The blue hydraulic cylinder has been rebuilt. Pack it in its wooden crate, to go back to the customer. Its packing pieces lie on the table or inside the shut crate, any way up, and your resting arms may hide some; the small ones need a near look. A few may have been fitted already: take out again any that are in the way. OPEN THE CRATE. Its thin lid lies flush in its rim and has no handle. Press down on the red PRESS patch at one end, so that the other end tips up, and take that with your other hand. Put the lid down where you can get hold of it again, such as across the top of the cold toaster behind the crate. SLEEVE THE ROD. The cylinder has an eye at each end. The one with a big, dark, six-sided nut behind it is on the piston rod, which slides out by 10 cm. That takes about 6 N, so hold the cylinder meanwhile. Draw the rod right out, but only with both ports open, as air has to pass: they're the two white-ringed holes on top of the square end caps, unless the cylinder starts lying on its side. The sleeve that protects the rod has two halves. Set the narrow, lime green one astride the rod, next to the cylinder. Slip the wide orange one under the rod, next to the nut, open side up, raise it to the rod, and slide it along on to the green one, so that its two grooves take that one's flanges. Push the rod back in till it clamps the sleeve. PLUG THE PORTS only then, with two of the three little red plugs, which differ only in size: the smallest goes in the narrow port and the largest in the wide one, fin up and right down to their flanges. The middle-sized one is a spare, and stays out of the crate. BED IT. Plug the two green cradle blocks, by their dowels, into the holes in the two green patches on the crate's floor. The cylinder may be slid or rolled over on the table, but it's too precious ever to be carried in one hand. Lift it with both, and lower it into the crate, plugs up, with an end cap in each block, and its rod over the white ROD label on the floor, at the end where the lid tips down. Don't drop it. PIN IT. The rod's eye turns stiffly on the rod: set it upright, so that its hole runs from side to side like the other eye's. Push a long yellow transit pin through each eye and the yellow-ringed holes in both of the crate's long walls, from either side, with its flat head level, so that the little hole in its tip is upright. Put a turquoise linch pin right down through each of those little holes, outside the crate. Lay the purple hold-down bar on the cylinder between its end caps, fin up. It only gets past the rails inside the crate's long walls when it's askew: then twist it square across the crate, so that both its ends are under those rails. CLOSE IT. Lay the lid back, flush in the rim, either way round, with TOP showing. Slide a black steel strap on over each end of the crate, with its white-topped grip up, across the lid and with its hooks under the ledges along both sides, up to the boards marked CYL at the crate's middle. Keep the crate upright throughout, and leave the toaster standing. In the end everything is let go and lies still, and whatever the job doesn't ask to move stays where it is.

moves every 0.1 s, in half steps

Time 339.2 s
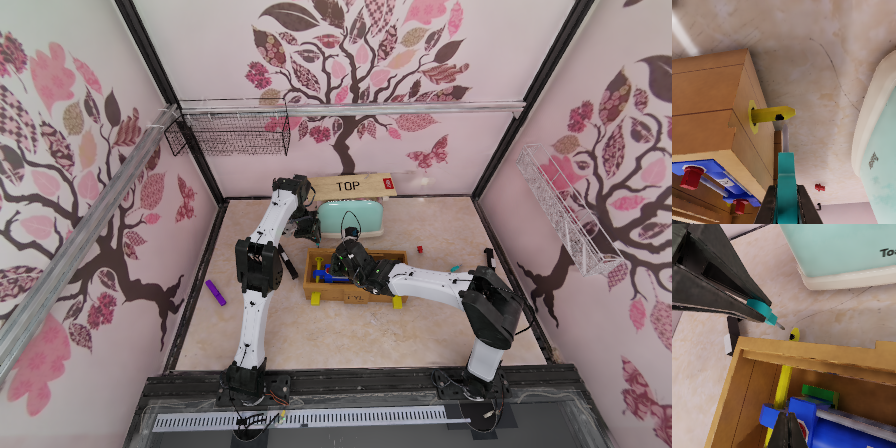C550 R497687368452560564586547521002 L484690388538592495516499599010

L502500494
hold
hold
hold
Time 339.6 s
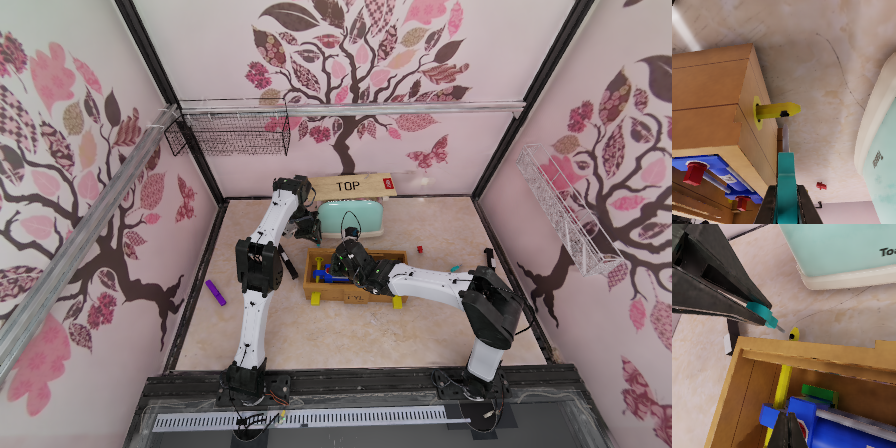C550 R497687368452560564586547520002 L485690388539592494516500599010

hold
L500504500
L503508500502500501491
L504510501
L506508502506500502491
L506502505509500502491
